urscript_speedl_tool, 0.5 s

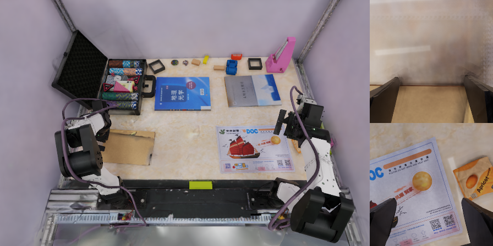R 410 832 409, 19 78 60, 96 -1 -29, 88. L -416 935 426, -57 82 4, 5 -1 100, 88. Camera 953, -2 88 48, 100 2 0

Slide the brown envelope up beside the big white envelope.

speedl(in_tool([0.000, 0.000, 0.000, 0.00, 0.00, 0.00]), a=5) # right
rq_move(0) # right
speedl(in_tool([-0.047, -0.004, -0.026, 0.03, -0.05, -0.05]), a=5) # left
rq_move(0) # left
